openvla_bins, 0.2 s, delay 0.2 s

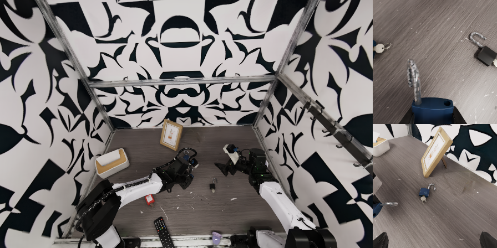R 184 175 760, -68 -18 71, 65 -59 48, 95. L 16 295 813, 47 27 84, 65 54 -54, 37. Camera 877, -2 -70 -72

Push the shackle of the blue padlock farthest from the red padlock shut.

114 124 120 127 112 115 255 122 123 123 136 151 127 0
